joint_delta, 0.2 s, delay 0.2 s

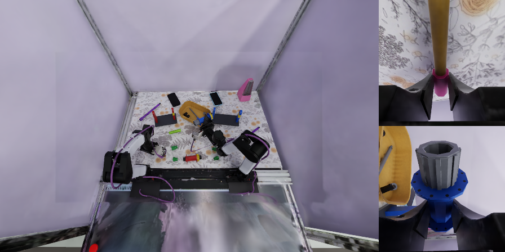R joints 42 98 22 77 12 -90, 346 -77 169, 85 52 2, -2 -1 100, 34. L joints -4 72 35 -54 0 105, 180 326 30, -1 0 -100, -94 34 1, 24. Camera -174 11 958, 51 2 -86, 1 -100 -2

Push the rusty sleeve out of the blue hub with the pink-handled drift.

R500500500500500500466 L311528685384488111476
